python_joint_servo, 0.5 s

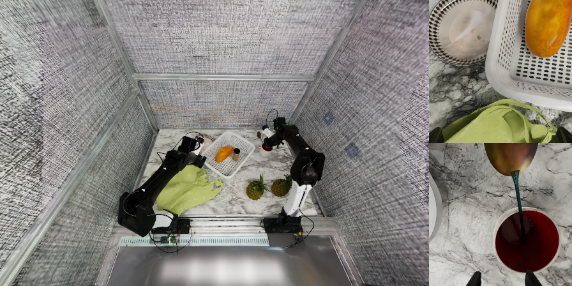R joints -2 116 104 -59 -7 -24, 467 -299 142, 33 10 -94, 37 -93 4, 36. L joints -21 77 65 -41 0 9, 331 174 194, 56 -22 -80, -48 -87 -10, 92. Camera -132 79 882, 64 -1 -77, -1 -100 1
right.servo_j([-0.037, 2.018, 1.815, -1.027, -0.120, -0.411])
right.gripper.move(0.036)
left.servo_j([-0.373, 1.337, 1.131, -0.714, -0.003, 0.165])
left.gripper.move(0.092)

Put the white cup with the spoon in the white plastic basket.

right.servo_j([-0.133, 2.043, 1.825, -0.973, -0.107, -0.365])
left.gripper.move(0.093)
